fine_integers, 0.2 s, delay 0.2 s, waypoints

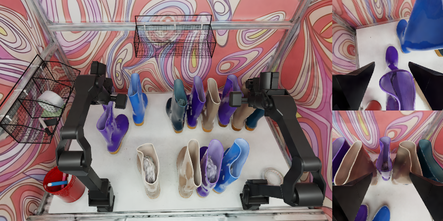R 351 -304 288, 76 0 -65, 0 -100 0, 86. L 366 305 244, 43 3 -90, -13 -99 -10, 77. Camera -208 43 874, 64 0 -77, -1 -100 -1
35137,-30366,28781,-28513,53,-13096,8597,36635,30502,24430,-29923,2243,-6768,7692

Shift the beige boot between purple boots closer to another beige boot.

34637,-30360,29781,-28494,36,-13123,8422,36135,30508,25930,-29971,2428,-6588,7673
